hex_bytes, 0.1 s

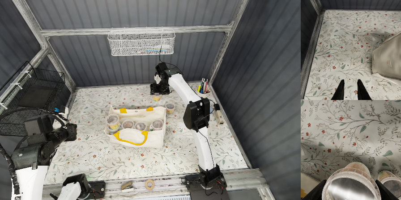R 36 667 621, -29 91 29, 95 23 23, 69. L -367 563 315, -5 66 75, 100 0 7, 21. Camera 825, -1 76 65, 100 1 0

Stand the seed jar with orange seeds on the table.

8108618937E57E6829527800800800800800800C4C
